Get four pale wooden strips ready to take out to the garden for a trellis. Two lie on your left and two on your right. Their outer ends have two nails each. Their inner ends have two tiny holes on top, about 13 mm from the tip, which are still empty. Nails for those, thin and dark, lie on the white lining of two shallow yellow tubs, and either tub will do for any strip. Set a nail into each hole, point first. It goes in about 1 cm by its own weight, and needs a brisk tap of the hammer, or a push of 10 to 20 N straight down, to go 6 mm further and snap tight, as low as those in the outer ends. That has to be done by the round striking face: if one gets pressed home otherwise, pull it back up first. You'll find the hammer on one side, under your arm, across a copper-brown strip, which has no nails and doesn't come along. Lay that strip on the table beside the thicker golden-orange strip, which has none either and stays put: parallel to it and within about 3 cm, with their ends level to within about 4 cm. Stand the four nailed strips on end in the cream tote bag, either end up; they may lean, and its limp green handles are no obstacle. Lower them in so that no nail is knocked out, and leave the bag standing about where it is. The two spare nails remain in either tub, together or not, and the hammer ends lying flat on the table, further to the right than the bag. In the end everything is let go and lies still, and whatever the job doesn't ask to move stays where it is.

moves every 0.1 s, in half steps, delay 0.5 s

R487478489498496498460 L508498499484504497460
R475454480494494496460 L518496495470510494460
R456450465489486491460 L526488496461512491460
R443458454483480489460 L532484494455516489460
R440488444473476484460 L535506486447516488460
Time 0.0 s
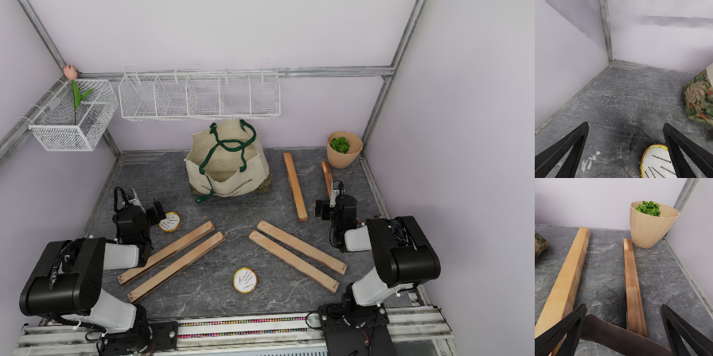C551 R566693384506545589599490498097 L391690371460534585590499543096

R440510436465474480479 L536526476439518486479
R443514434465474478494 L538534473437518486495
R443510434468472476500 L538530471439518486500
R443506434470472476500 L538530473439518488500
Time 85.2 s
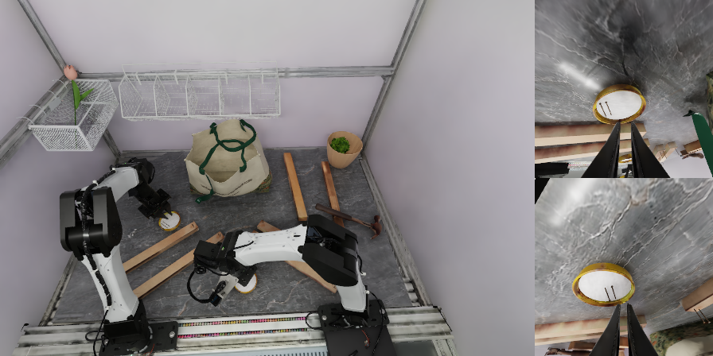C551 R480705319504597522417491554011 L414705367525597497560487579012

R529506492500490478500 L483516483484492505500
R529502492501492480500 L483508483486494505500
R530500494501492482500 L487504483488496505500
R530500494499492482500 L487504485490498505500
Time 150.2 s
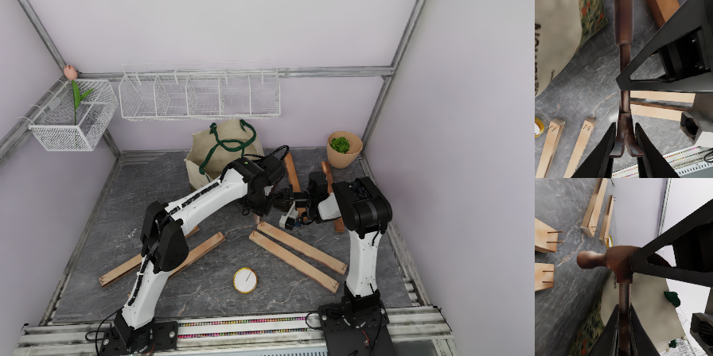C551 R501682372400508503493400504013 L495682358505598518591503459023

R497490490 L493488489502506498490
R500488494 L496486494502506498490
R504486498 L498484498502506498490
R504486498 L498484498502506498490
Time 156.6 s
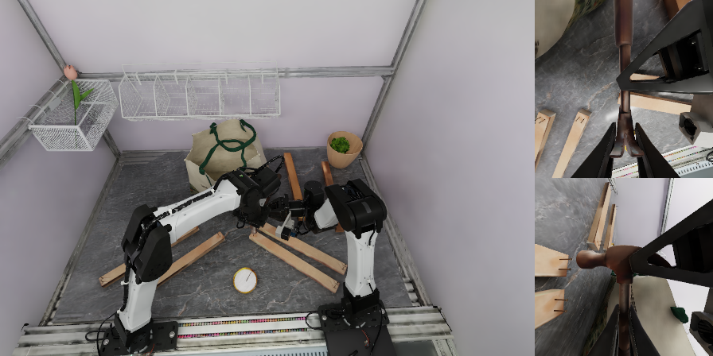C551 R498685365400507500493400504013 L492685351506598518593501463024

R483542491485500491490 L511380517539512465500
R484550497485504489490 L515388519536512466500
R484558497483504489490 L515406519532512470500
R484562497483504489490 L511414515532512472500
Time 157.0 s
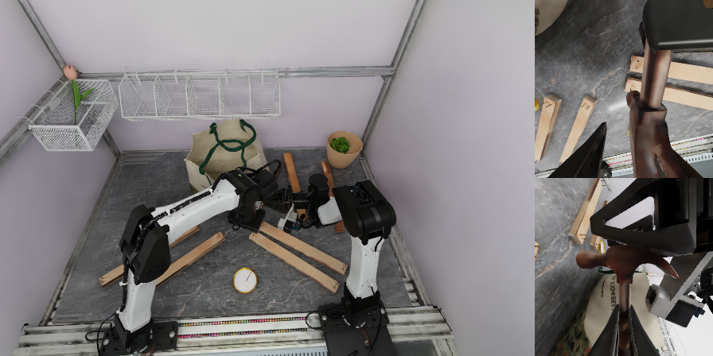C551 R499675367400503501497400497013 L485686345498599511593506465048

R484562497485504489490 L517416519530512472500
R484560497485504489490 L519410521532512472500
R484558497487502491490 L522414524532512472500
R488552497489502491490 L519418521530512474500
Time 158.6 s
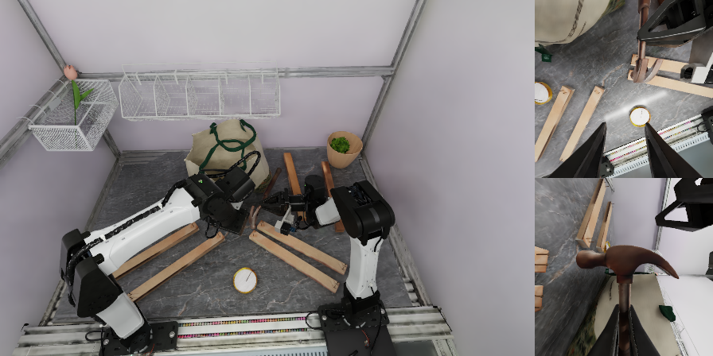C551 R497679367400508502492400503013 L478669339512596524594497465048

L519470519513508491500
L513488513506504494500
L506500506
L502504500
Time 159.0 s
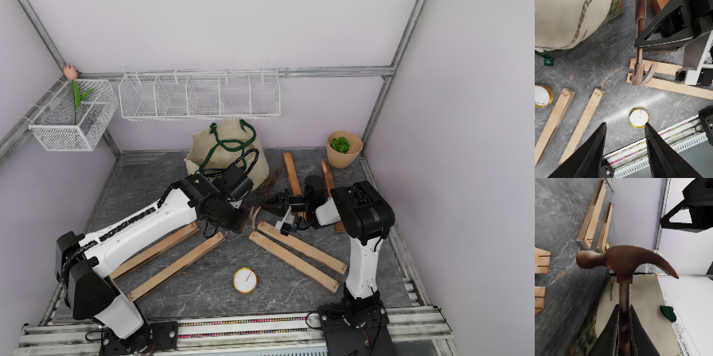C551 R497680366400508501492400503013 L479667339514595527593496464048

L500506498
L500506498
L500506498
L500506498
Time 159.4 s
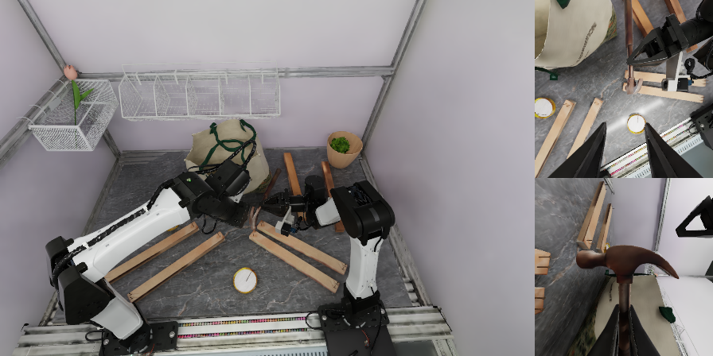C551 R497679366400507500493400503013 L481661342522591535591493460048

L500506498
L500506498
L500506498
L500506498
L500506498
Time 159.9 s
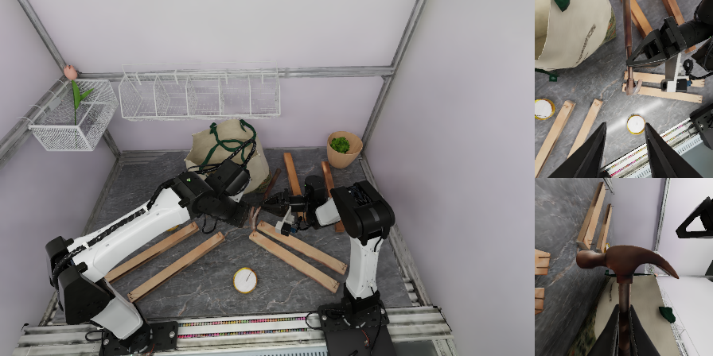C551 R497679366400507500493400503013 L482661343523591535591493459048

R520490505488512501490 L479516482493506508500
R541482511478522502490 L458526465489510513500
R559472518468532504490 L435538451483516517500
R568452529470540506490 L422536444483520519500
R566438533474542506490 L419530452485524517500
R564440531472542506490 L421530456485526517500
R566452531470542506490 L420540466483528519500
R568464529464544505490 L420546472481528519500
R570474529460544505490 L423548481481528519500
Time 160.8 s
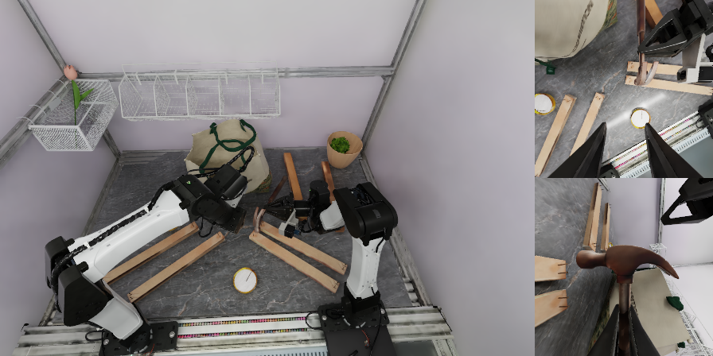C551 R501682365400508505492402517013 L478665340519594530590495458048

R570476529460544505490 L425546487483530519500
R568478527460544503490 L428546495483530517500
R570482525458544503490 L430552501481530517500
R571488523458544503490 L433558507481528517500
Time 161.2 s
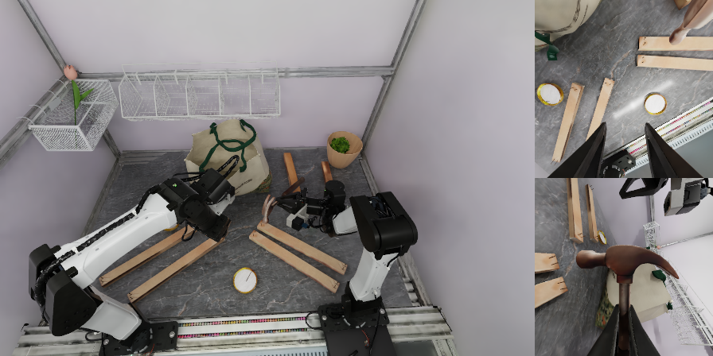C551 R513674369404508525501406534013 L464672335512597519587499450048

R573494523458544503490 L435564511479528517500
R573500521456542505490 L439562516481528517500
R573500521458542505490 L440558524483528515500
R573496521460542503490 L450548523487524513500
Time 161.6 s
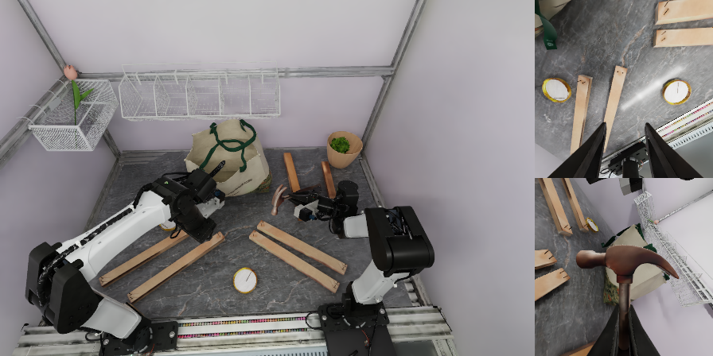C551 R523671372410513542511414551013 L452678336506599511582502443048

R573488523462542503490 L459538519489520511500
R572480525466540502490 L467528518491518509500
R574478527468540502490 L469524518493516508500
R575482523468540502490 L468522522493514508500
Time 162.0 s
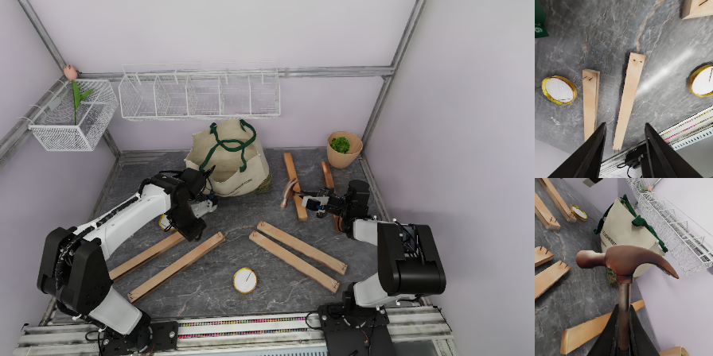C551 R533672375420522556525428565013 L442687340500600501576501436048

R573486521468540502490 L470520526495514508500
R573486519468540502490 L472520526495514508500
R573484521470538502490 L472522526493514508500
R573484521470538502490 L470522524493512508500
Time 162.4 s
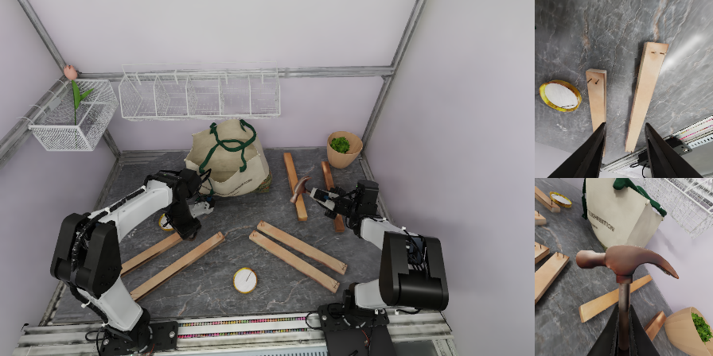C551 R544675377432535564540445573013 L435694344495600496572501430048

R573490521468538502490 L470522526493512508500
R573502519466538502490 L470520524493512508500
R573508517464538501490 L470520524493512508500
R575510517464538501490 L479514515494510506500
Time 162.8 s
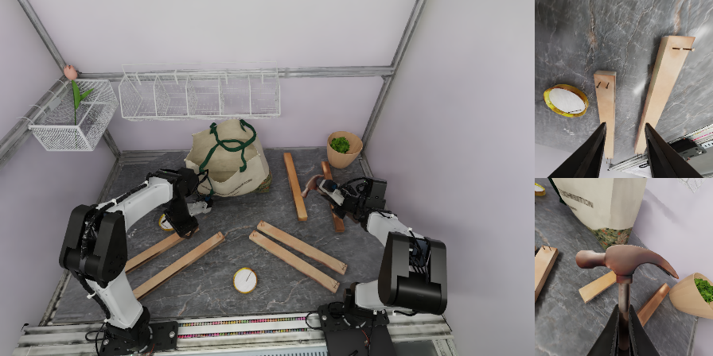C551 R555678380445549568556461574013 L431697348492599494569501427048

R575508517466538502490 L486506505496508506500
R575508517468538500490 L492500499496506504500
R575510517468538500490 L496496498498504504500
R575512515466538500490 L496498498
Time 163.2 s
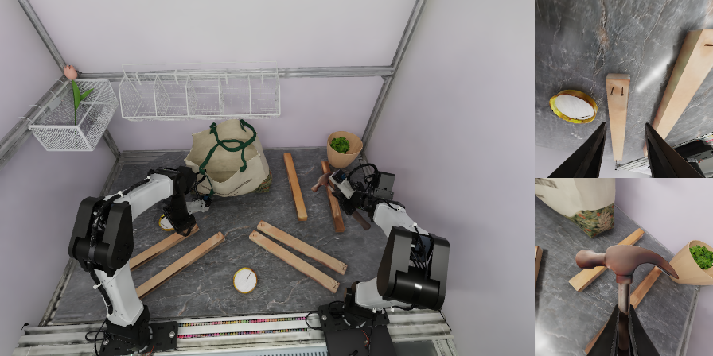C551 R565680383457561567570475567013 L427701352489599492566501425048

R575514515466538502490 L496498496
R577516513466538502490 L498498496
R575518513466538502490 L498500494
R571526511466536500490 L499500492
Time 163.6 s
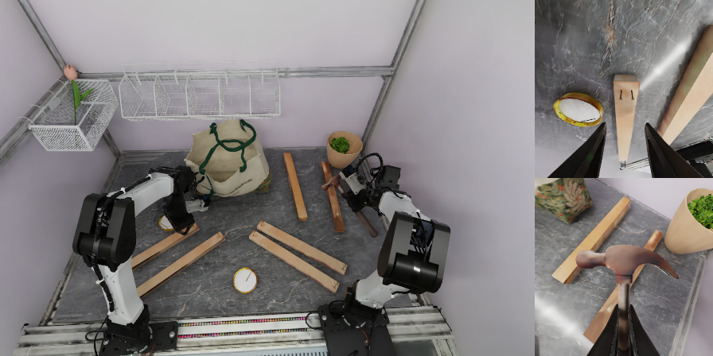C551 R575685384467572561581488558013 L425703354488599491564501424048

R566534507468534500490 L499502492
R548540501476524498490 L501502492
R534540498484516499490 L500502496
R522520500494508498490
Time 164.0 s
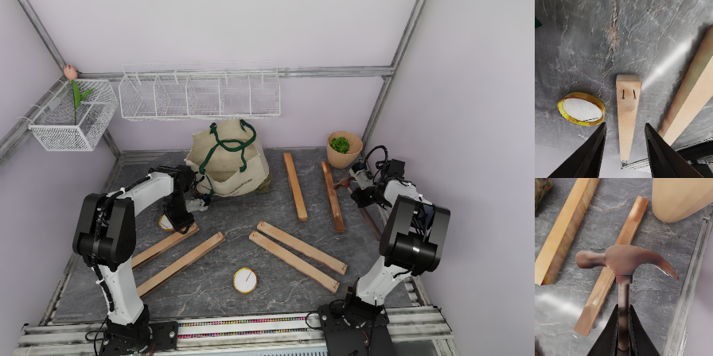C551 R587691387478584549592501540013 L425702355487599492564502423048

R516514505
R514514507504500494490
R512520505
R510522501
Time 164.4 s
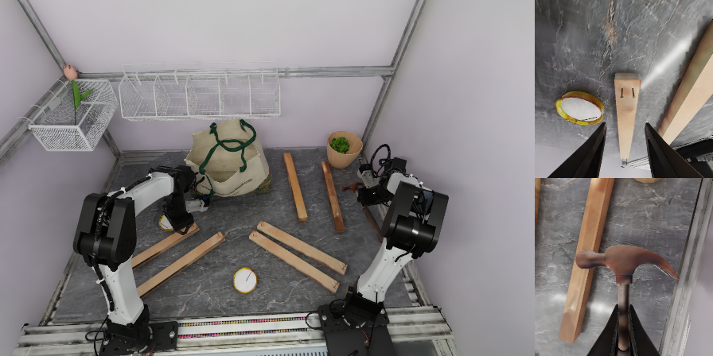C551 R595700388483591537597508524013 L425702354486599490563501423048

R510518501
R510512503
R510508505
R510510503
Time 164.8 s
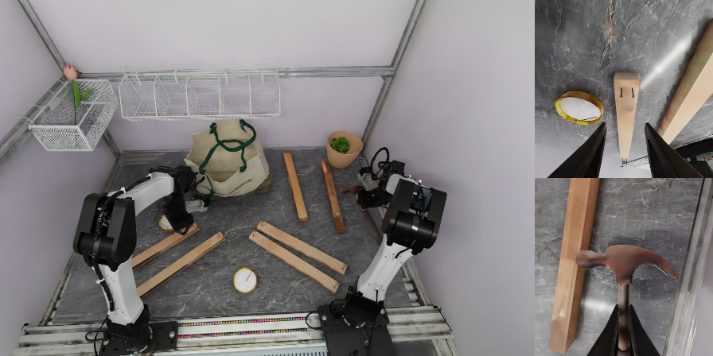C551 R597704388485592536597508522013 L425702354486599490563501423048

R510512501
R508514501
R508508501
R508502501
